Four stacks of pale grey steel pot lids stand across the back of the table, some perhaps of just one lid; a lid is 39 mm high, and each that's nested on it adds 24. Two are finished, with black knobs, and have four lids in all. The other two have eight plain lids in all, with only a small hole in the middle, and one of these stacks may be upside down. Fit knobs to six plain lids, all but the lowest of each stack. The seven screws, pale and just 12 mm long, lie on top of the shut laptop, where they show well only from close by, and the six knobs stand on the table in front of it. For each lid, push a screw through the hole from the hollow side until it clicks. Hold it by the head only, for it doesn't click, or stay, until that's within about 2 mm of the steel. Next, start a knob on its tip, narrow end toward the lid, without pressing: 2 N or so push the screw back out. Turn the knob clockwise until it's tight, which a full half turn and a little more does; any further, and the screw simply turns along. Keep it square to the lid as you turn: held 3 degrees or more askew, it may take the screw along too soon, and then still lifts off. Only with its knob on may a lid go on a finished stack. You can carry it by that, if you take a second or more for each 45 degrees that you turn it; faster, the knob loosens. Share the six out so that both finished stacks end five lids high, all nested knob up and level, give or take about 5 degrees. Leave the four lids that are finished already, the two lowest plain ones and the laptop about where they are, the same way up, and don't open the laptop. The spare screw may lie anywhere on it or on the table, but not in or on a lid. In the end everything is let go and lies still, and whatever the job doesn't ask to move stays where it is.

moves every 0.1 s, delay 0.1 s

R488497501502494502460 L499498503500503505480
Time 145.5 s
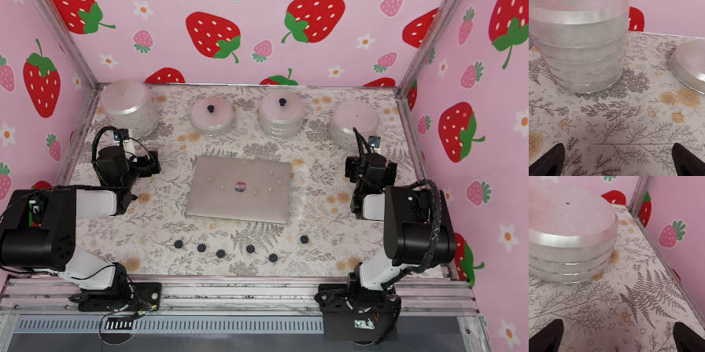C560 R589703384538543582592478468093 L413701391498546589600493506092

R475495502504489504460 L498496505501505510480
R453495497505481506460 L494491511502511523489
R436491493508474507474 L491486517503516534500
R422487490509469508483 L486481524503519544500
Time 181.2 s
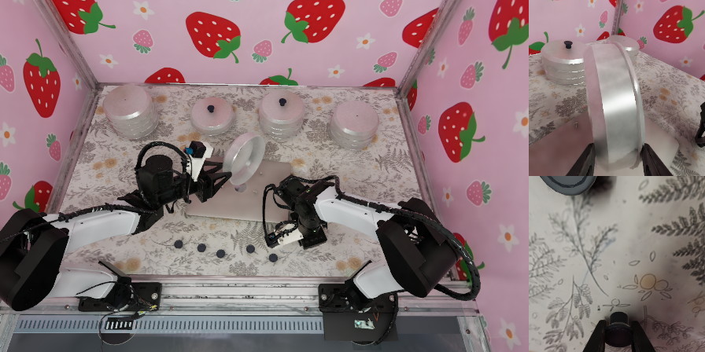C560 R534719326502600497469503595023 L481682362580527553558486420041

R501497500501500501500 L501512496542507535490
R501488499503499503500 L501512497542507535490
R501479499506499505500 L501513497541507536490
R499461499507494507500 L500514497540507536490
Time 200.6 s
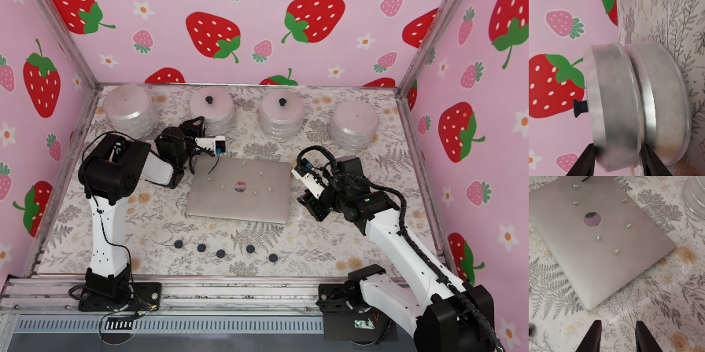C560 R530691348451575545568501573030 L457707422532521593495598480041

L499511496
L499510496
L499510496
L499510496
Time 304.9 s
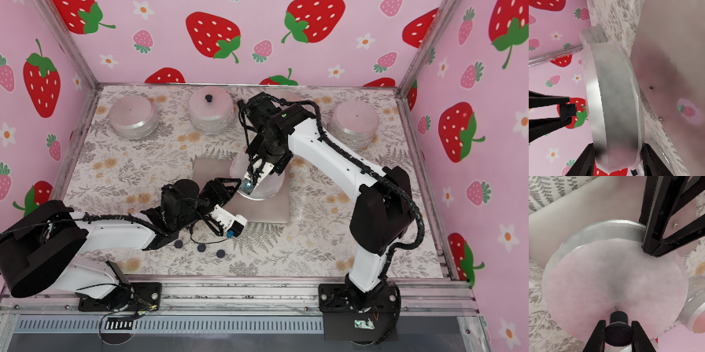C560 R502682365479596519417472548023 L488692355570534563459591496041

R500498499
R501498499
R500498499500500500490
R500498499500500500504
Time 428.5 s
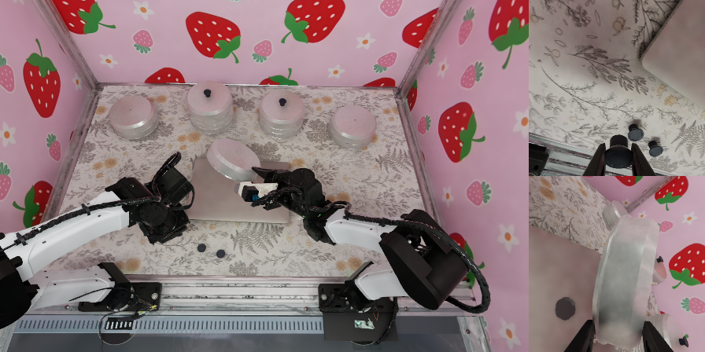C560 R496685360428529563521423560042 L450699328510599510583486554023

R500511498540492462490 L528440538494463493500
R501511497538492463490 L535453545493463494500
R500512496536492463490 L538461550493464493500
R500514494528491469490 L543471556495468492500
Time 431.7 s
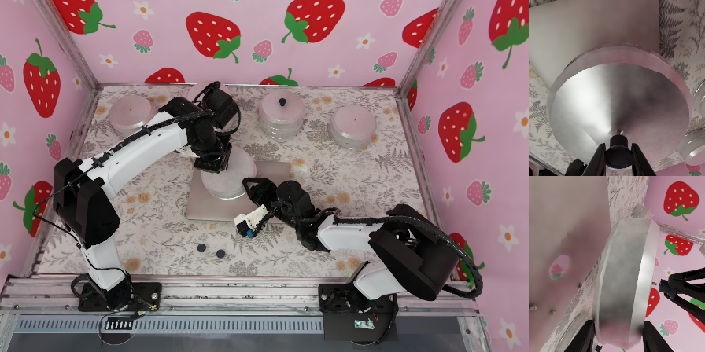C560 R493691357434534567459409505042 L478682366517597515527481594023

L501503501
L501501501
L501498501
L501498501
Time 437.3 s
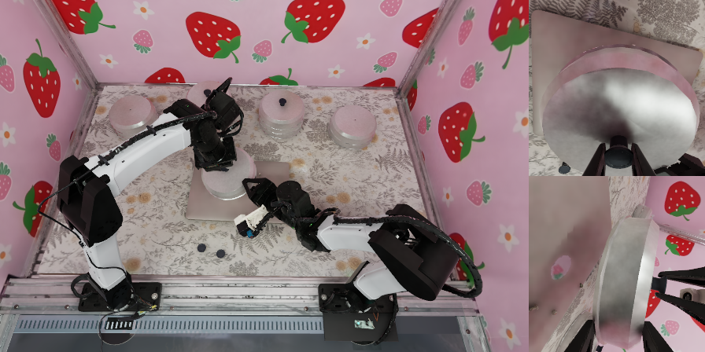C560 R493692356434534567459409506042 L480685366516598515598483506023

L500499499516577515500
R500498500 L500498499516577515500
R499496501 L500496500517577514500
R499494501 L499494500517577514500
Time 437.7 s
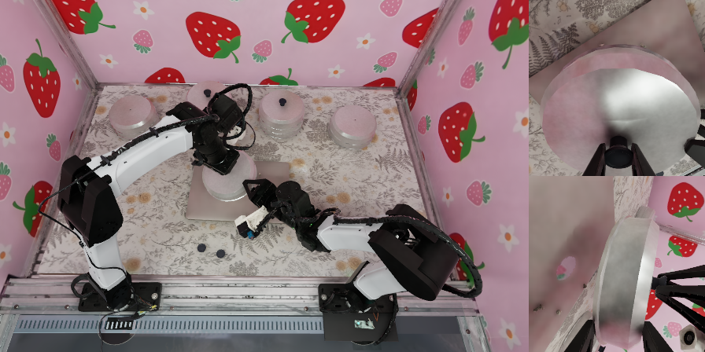C560 R494693356434536566457410507042 L480687366516598515578497438023

R498493502 L499493500518577513500
R498492502502500502490 L499492500518576513500
R498492502502500502490 L498491500518576513500
R498492502502500502490 L498491500518576513500
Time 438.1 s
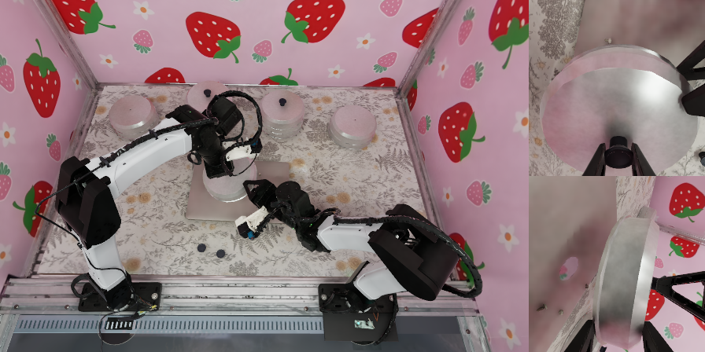C560 R494694356435537566457410507042 L481687365518597516517513402023

R498492502502500502490 L498491500518577513500
R498492502502500502490 L498492499517577513500
R498493502502500502490 L498492499517573512500
R498493502 L498492499515569511500
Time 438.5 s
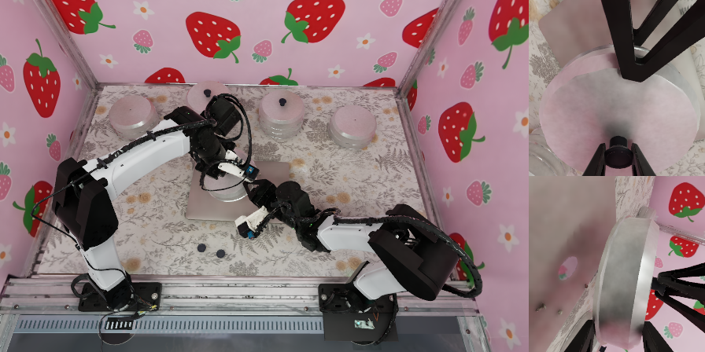C560 R494693356435536566457410507042 L480687365519597517447525419023

R498493502 L498492499511551508500
R498494502 L498492499508535505500
R499494501 L498490499505520502500
R498494501 L498488499503511500500
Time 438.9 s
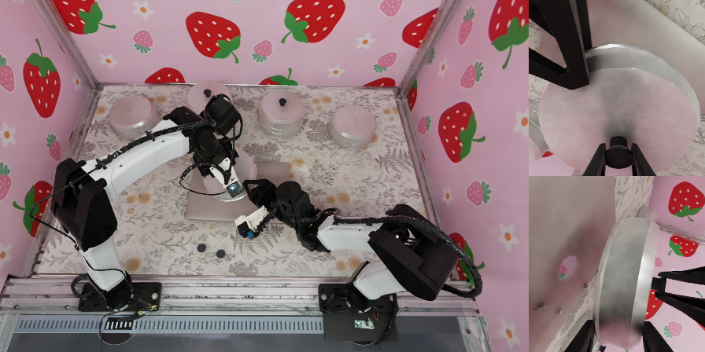C560 R494693356435536567457410507042 L480687365519597517414525455023

R498495501 L498486498502506499500
R498495501 L498485498502504498500
R499495501 L497486498501502498500
R499496501 L498487498
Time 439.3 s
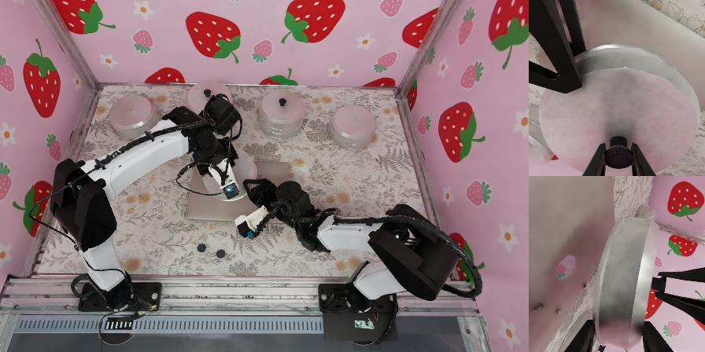C560 R494693356434535567458410506042 L480687365520596518411525461023

R499497501 L498488498
R499498500 L498489498
R499498500 L498489498
L498490498
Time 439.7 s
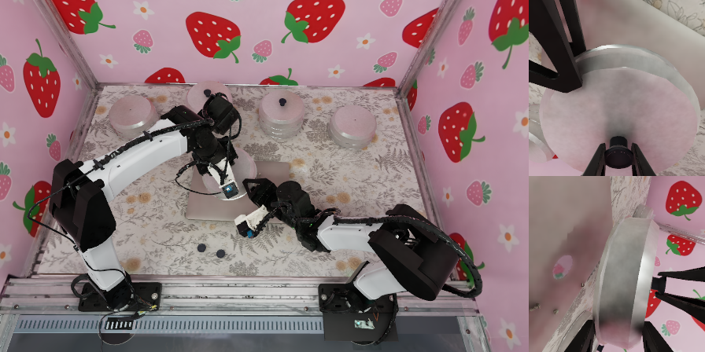C560 R494692356434534567459409506042 L479686365520596518411526462023

L499493497
R501503499 L500496497
R502505499 L501498497
R502506499 L501499498
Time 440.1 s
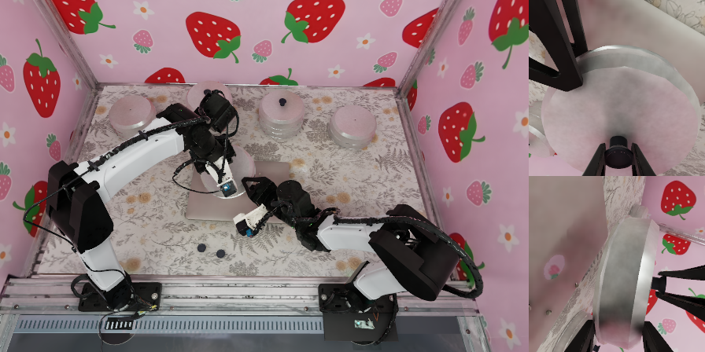C560 R493690357433532567460408504042 L479684365521596519411527462023

R502506499 L502500498
R502506499 L502500499
R502506499 L502500499
R502506499 L502500499
R502506499 L502500499
R502506499
R502506500
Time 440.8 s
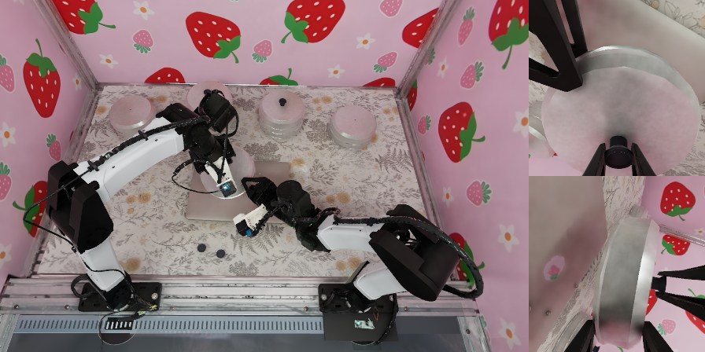C560 R493690356433532567460408504042 L479683365521596518411527462023

R502506500
R502506500
R502505500
R502505500
R502505499
R502505499
R502505499
R502505500
R501505499 L500499500
R501505499 L500498500
R501505499 L500498500
R502505500 L500497500
R501504500 L500497500
R501504500 L500497500
R501504499 L500497500
R501504500 L500497500
R501504500 L500497501
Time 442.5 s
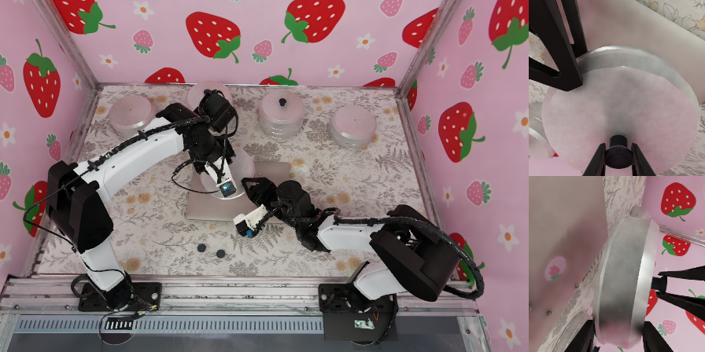C560 R493690356433532567460409504042 L478684364521596517411526462023

R501504500 L501497501
R501504500 L501497501
R501504500 L501497501
R501504500 L501497501
R501504500 L501498501
R501504499 L501498501
R502505499 L501499501
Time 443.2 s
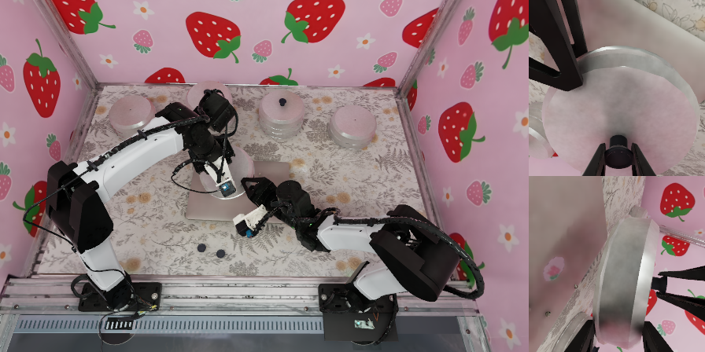C560 R492690356433532567460408504042 L478683364521596517411526462023

R502504499 L501499501
R501504499 L501498501
R501504499 L501499501
R502504499 L501499501
R501504499 L501499501
R501504499
R501504499
R501504499
R501504500
R501504500
R501504499
R501504499
R501504500
R501504499 L500499500500501500518
R501504499 L500499500500500500518
L500500500500500500512
R496488500503499505490 L497503500
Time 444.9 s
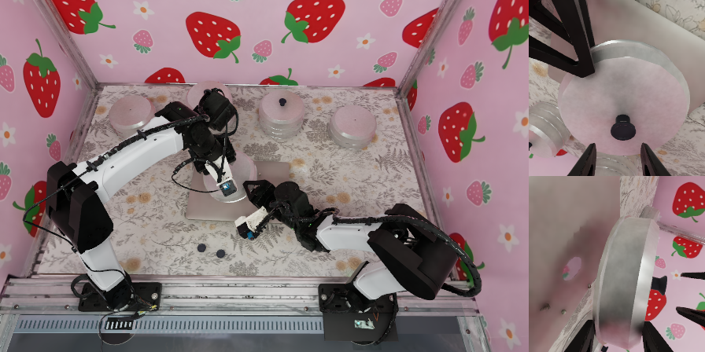C560 R494695356436539566455411509042 L479682364522596518412528462039

R493479502505498507490 L496505500
R493479502505498507490 L496505500
R493480502505498507490 L495505498499500503500
R494481502505499507490 L494506497498499503500
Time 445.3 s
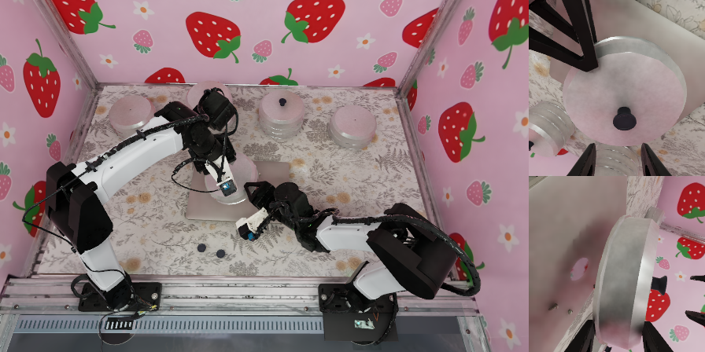C560 R494696356436540566454412509042 L479682364523596518412528463040

R495485501504498505490 L493504495497500503500
R496490499502498503490 L492501493496500504500
R498498498499498501490 L493491492497497500500
R500505499497498499490 L495481494498494496500
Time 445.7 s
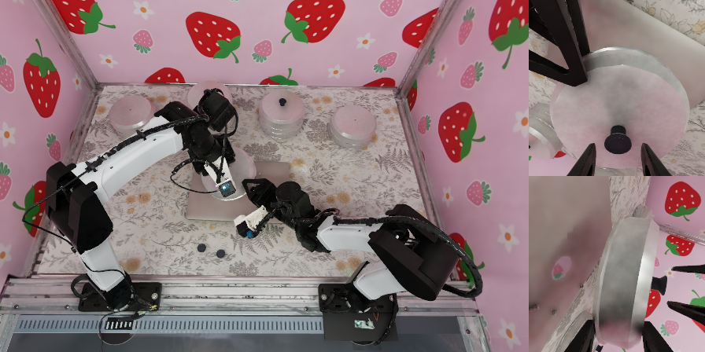C560 R493692356434534567459409505042 L478682363521596516411526462040

R507502510495502499490 L496474498500483488490
R513498522494505499490 L496470500501472481490
R521489541493510501490 L488479498497460476495
R525482553494514504490 L482492495492452473500
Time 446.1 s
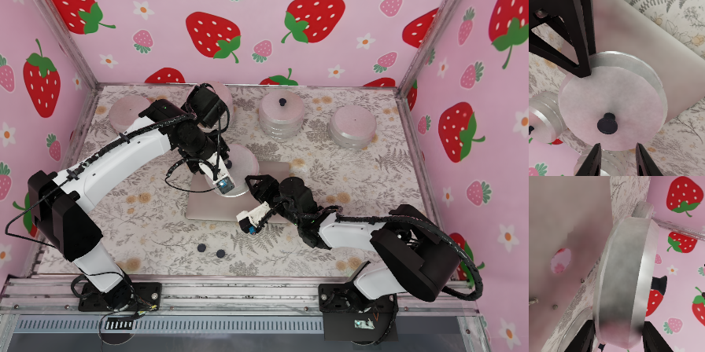C560 R496691360435535568460409508042 L476674361529594520421535450031

R529482561494517506490 L480504493488448471500
R531489563493518506490 L482507494486447470500
R533498566492519505490 L483509495485447468500
R535502568492520505490 L483509497485447466500
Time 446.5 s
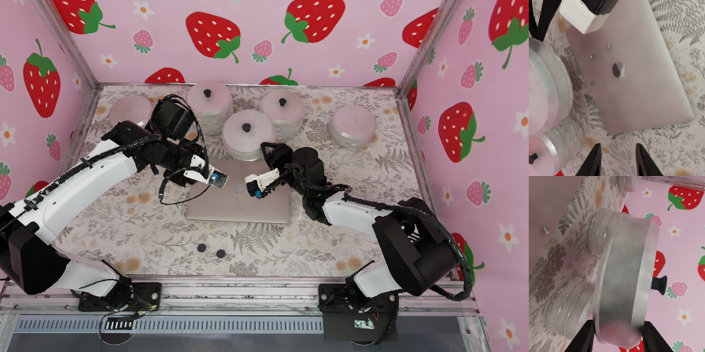C560 R507680381447529580470406514042 L467675355539588526464541416031

R535504568493520506490 L482514496484447465500
R536506568494520507490 L482516496484448464500
R535513564494519507490 L482520496484451464500
R533517561494519507490 L482523497484453465500
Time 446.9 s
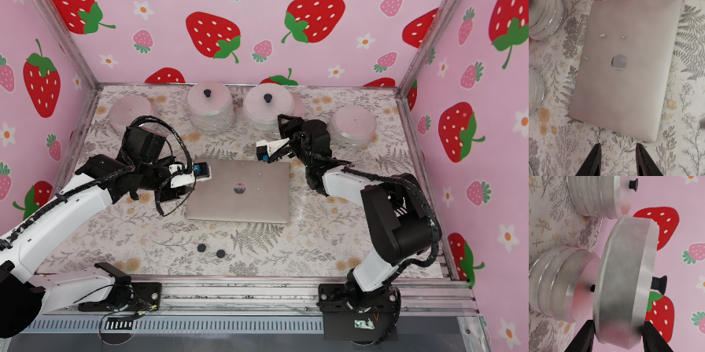C560 R519678403462527588481404521042 L458681350547581535522527406031

R524519547494514506490 L483523497485461473500
R515518534495509505490 L484522498487468481500
R508514518496505503490 L492512503492480488500
R504510510497503502490 L497506506496488493500
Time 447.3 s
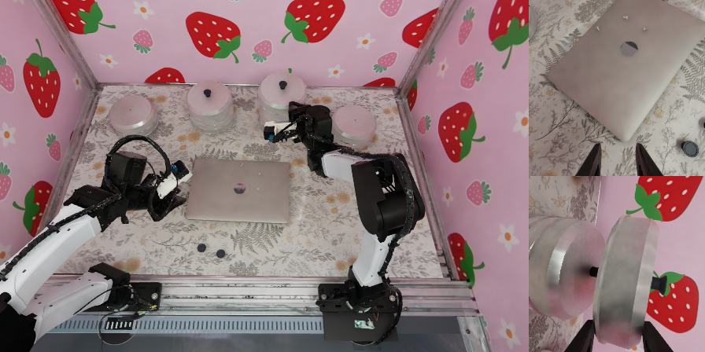C560 R526682417472529591489404527042 L451690346550576541560504420031

R502508506497502501490 L501500508499494496500
R501507506498502501490 L501500508501496497500
R502507506498502501490 L501500507501497498500
R502507506498502500490 L501500507501498498500
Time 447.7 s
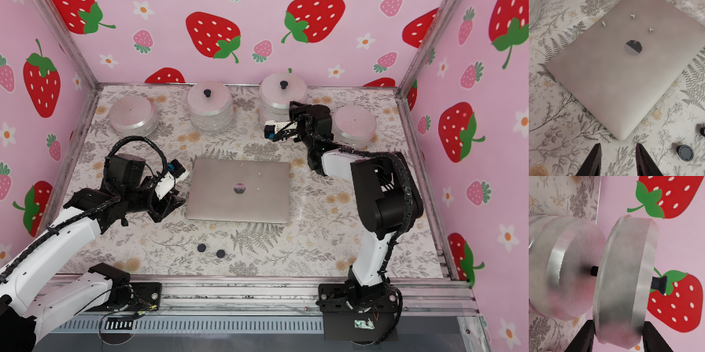C560 R527683417472529592491404528042 L451690346550576542565499424031

R502507505 L500502505
R502505503 L499503503
R502504501 L500503501
R502503500
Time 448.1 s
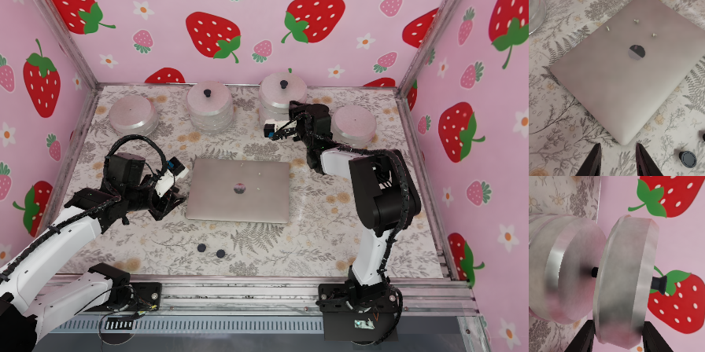C560 R527684419473530592492404528042 L451690348550575543566499425031

R501503500
R501503500
R500503499
R500502499
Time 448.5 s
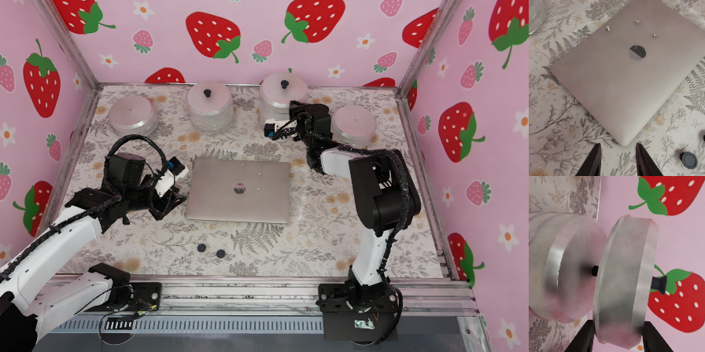C560 R527684419474530592492405529042 L451690348550575543566499425031

hold
hold
hold
hold
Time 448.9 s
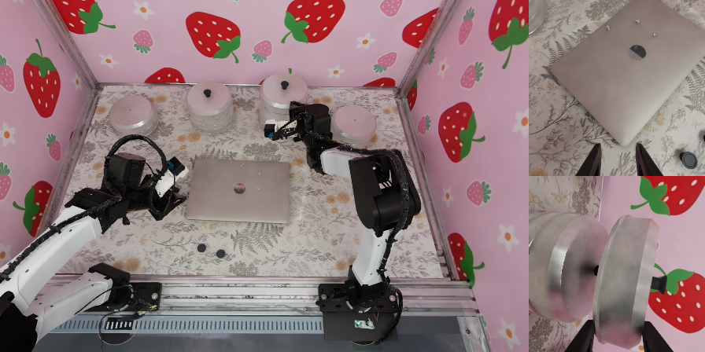C560 R527684419474531591491405530042 L451690348550575543566499425031

hold
R499497502503500501490
R499494503506500502490
R499501504508501502490
R499508503508501502490
R500518501506500501490
R500525497504500501490
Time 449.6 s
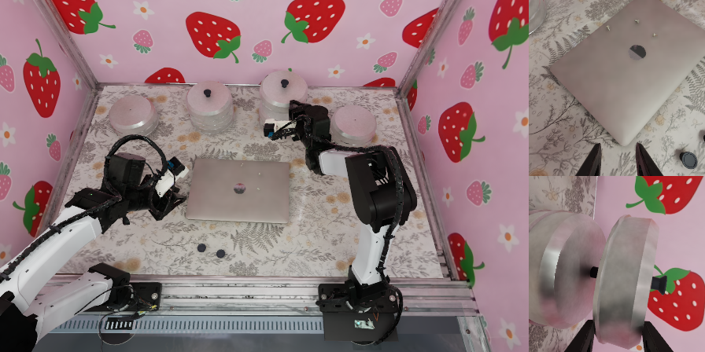C560 R527686420474526593493404525042 L451690348550575543566499425031

R499523496503500500490
R499518496502499500490
R499512497
R499509496502499500490
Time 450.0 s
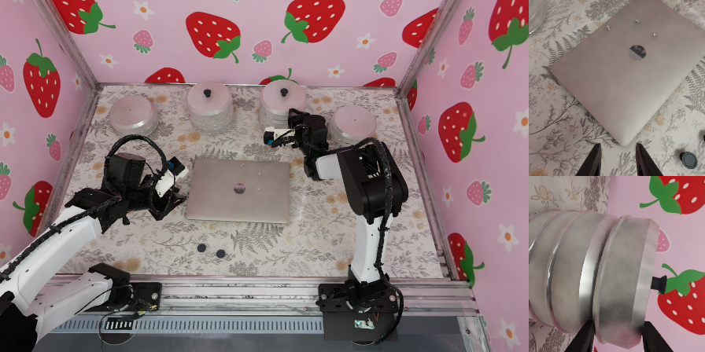C560 R527694420474527593492404526042 L451690348550575543566499425031

R499510495500499500490
R500513494
R500513494
R500513494
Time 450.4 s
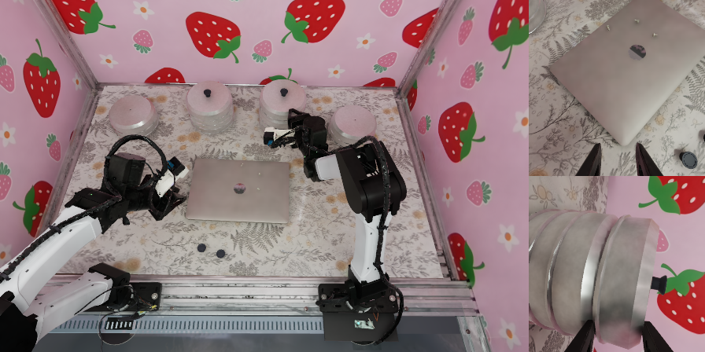C560 R527695421474525593493403524042 L451691348550575543566499425031

R500513494
R500513493497499499490
R500511494497499499490
R500508496
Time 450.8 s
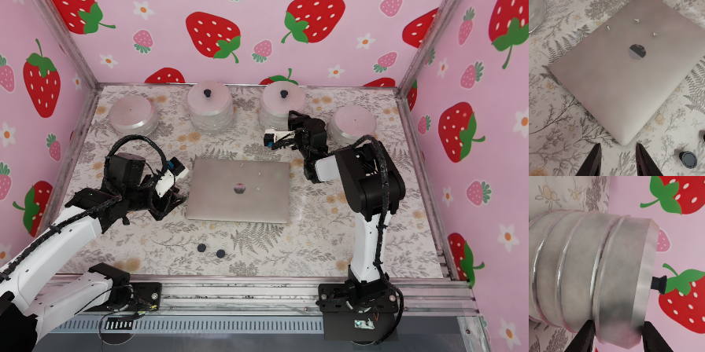C560 R527697420474526593493403525042 L451691348550575543566499425031

R499502499
hold
hold
R500500500500500499525 L507498494495507500500
